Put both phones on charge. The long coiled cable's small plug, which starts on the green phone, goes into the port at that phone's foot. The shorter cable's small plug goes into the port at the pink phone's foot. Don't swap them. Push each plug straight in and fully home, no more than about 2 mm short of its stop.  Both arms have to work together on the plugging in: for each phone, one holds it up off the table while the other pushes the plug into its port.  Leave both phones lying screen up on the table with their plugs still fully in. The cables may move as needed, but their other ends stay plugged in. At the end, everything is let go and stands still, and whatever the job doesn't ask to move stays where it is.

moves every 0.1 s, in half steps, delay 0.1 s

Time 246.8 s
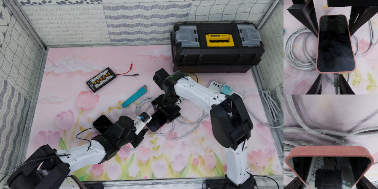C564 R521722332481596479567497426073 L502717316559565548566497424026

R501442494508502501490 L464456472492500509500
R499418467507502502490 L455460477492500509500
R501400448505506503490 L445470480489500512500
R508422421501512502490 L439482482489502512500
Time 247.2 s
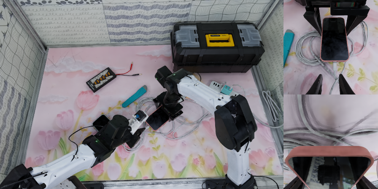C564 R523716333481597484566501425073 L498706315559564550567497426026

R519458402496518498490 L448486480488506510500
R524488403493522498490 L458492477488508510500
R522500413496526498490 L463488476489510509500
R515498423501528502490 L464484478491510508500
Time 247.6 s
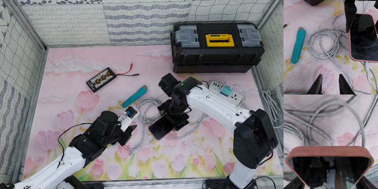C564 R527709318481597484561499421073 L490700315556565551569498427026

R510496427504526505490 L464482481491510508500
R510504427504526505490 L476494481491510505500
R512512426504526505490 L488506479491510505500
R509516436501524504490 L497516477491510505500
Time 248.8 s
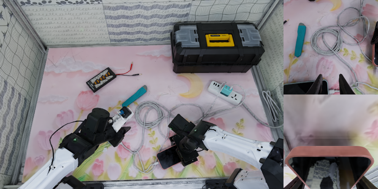C564 R536725290479597490542500409073 L484698312556569546566496425026

R491534495
R495528494
R498520491
R500512490497498500515
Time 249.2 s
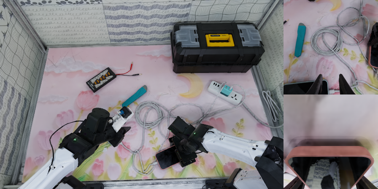C564 R535728291476597492541503409073 L484697312556569546566496425026

R501510489497498500515
R503510487496498498512
R503510487
R501510489
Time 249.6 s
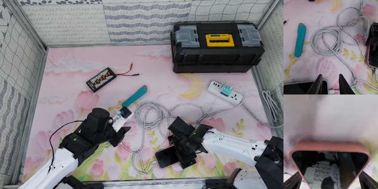C564 R534729291476597492541503409087 L484697312556569546566496425026

R502510490
R504496492
R504484492
R505468493
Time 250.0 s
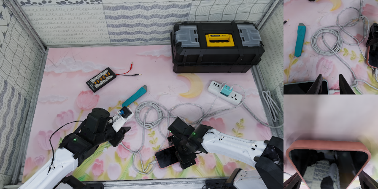C564 R534729290476597491542502409087 L484697312556569546566496425026

R503452497
R500434500
R500428500
R503434500
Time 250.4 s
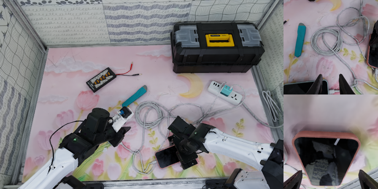C564 R534724290476597491543502410087 L484697312556569546566496425026

R504454499
R506460498
R503462500
R498458504
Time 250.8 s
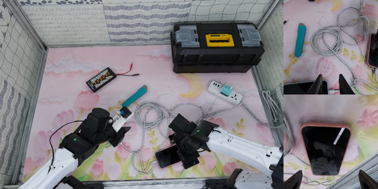C564 R535718289478597489543500410087 L484697312556569546566496425026

R497456505
R498460504
R498462504
R498462504
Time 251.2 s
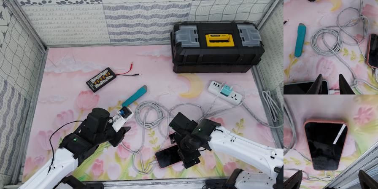C564 R535715289478597489543500410087 L484697312556569546566497425026

R497464505
R497470505
R497474505
R497478505
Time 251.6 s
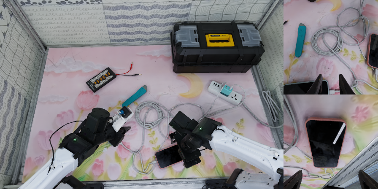C564 R535713289478597489543499410087 L484697313556569546566497425026

R497478505
R495478507
R495478507
R495482507
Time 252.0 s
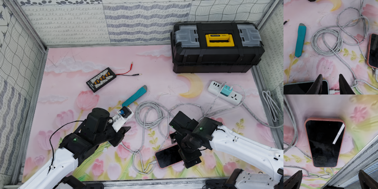C564 R535712289478597489543500410087 L484697313556569546566497425026

R498490504
hold
hold
hold
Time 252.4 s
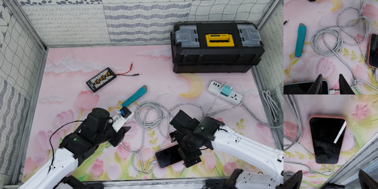C564 R534710289477597490543501410087 L484697313556569546566497425026

hold
hold
hold
hold
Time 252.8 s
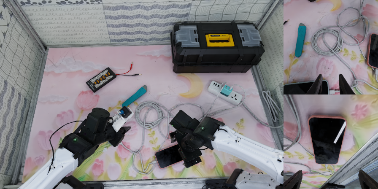C564 R535710289477597490542501409087 L484697313556569546566497425026

hold
hold
hold
hold
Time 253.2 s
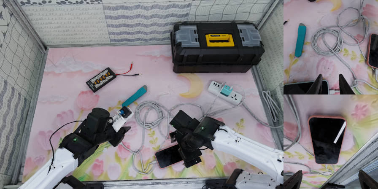C564 R535710289477597490542501409087 L484697313556569546566497425026

hold
hold
hold
hold
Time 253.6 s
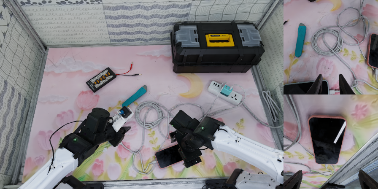C564 R534710289477597490542501409087 L484697313556569546566497425026

done
